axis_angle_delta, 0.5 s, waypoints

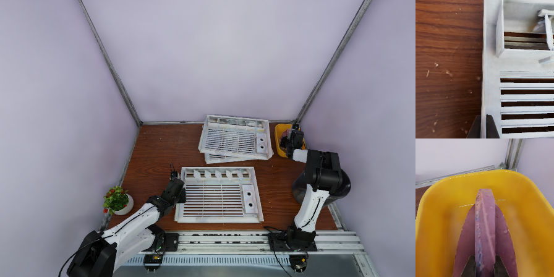R 541 -431 72, 80 -28 -53, -32 -95 1, 18. L 222 217 41, 58 -9 -81, -1 -99 10, 5. Camera -112 53 891, 63 2 -78, 0 -100 -2

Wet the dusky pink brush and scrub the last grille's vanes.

right position: -0.9 0.1 8.6; rotation: -0.23 -0.67 0.70 0.6; gripper: 0.0
left gripper: 0.0
